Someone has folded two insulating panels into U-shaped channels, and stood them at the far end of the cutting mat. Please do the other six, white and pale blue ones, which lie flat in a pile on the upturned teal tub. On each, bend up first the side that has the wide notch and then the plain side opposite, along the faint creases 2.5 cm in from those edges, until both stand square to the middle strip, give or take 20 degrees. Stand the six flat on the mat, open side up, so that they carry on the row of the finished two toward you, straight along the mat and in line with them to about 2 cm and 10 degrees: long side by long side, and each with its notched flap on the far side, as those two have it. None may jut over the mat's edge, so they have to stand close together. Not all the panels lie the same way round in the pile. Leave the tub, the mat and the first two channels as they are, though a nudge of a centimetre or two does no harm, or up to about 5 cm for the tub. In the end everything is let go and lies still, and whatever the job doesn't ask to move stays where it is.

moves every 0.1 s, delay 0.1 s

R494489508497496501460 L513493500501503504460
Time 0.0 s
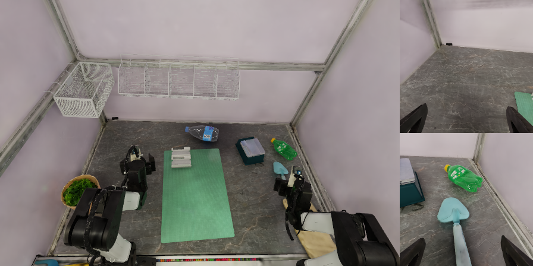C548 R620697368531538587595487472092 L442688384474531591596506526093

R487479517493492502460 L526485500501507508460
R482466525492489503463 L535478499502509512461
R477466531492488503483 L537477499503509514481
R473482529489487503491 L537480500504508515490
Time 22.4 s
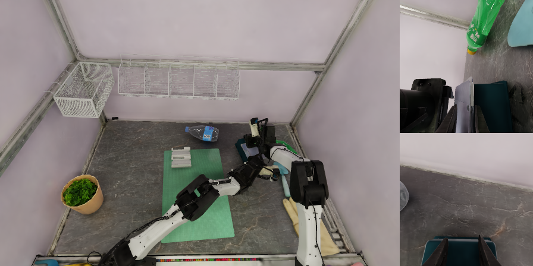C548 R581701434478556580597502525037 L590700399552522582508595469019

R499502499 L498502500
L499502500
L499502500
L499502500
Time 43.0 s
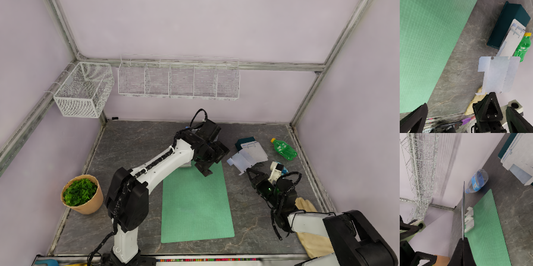C548 R562685366452518586540591504001 L531672367553583520565446553092

R485497487508498491500 L501497499
R488498490507499492500 L501497500
R487501489506499492500 L501498500
R489500490505499493500 L500498500
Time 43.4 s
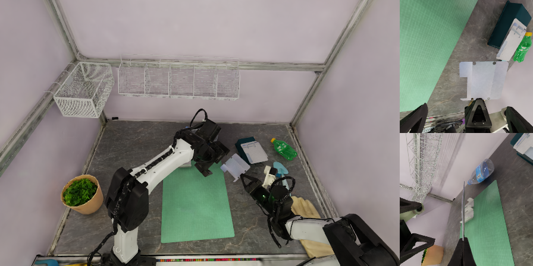C548 R557685361449517584547588511001 L531671367553583519565446553092

R492499493505500494500
R494499495504500495500
R495500496504500496500
R495500496503500496500
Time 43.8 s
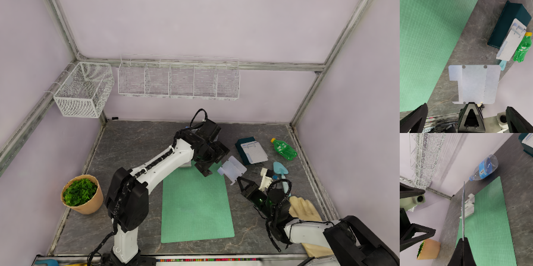C548 R554685359448517584551585515001 L531671367553583519565446553092

R494500495503500496500
R494499495503500496500
R496500497502500497500
hold
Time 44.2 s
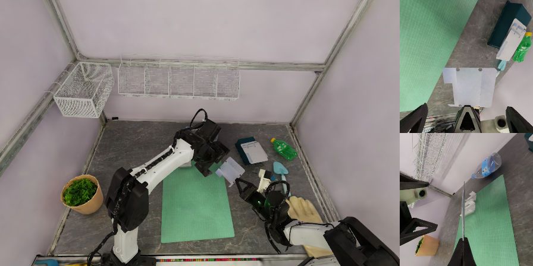C548 R552684357447516583552583518001 L531671367553583519565446553092

R500502501
R500502501
R500502501
R500502501
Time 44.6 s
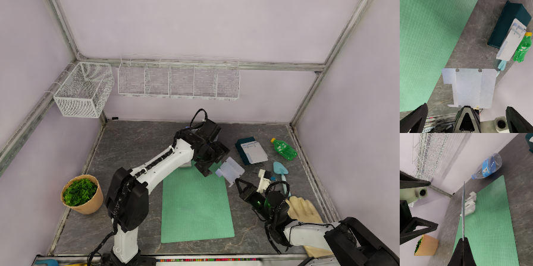C548 R552684357447516584553583518001 L531671367553583519565446553092

R500502501
R500502501
R499502500
R499502500
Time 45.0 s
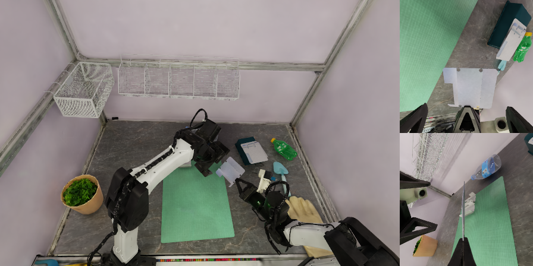C548 R552684357448516584554582518001 L531671367553583520565446553092

R499502500
R500502501
R500502501
hold
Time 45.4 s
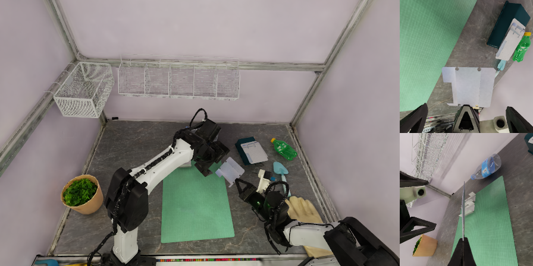C548 R552685357448516584554582517001 L531671367553582520565445553092

hold
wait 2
R500499501490503517500 L501503501
R500499500479506533500 L501506501499499500500
R500499500470508546500 L502508502
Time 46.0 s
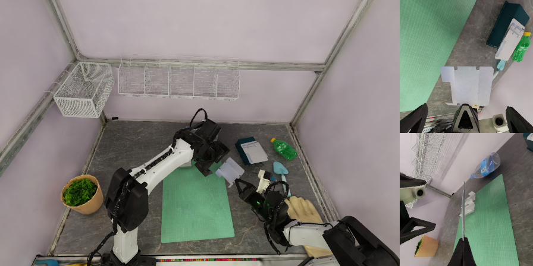C548 R552685357448517584545588511001 L531671367553582520565445552092

R501498500465509553500 L502511502498498500500
R500498500462510557500 L505516503
R500498500461510559500 L509521505
R500498500471508544500 L511525506
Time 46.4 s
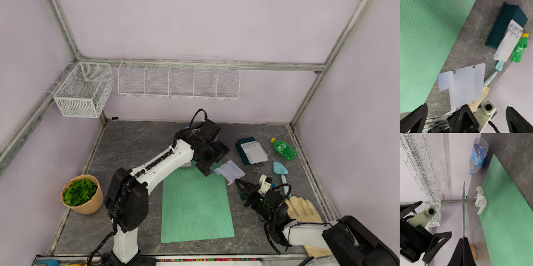C548 R551685356447518583496597477001 L532671368554581521563444553092

R501498500481505529500 L512528506
R501498500490503516500 L512530505497500502500
R500498500494502509500 L510529504497500503500
R500498500496501506500 L509525505497500503500
